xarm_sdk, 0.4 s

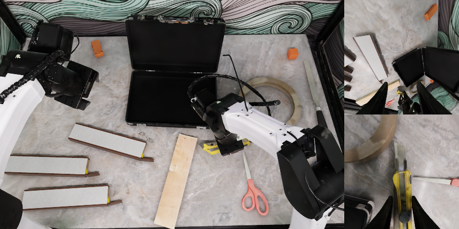R 301 -174 38, 8 -32 -94, -97 -24 0, 36. L 385 222 207, 36 -19 -91, 83 -38 40, 55. Camera -1 7 840, 45 0 -89, 0 -100 0
right.set_servo_cartesian([301.3, -173.9, 37.8, 179.9, -19.1, -76.0])
right.set_gripper_position(325)
left.set_servo_cartesian([385.5, 221.8, 207.2, 156.2, 1.4, 65.1])
left.set_gripper_position(502)

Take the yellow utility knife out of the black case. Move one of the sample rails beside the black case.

right.set_servo_cartesian([304.3, -175.2, 21.2, 180.2, -20.1, -76.9])
right.set_gripper_position(0)
left.set_servo_cartesian([396.3, 230.7, 212.9, 155.0, 0.1, 69.5])
left.set_gripper_position(499)
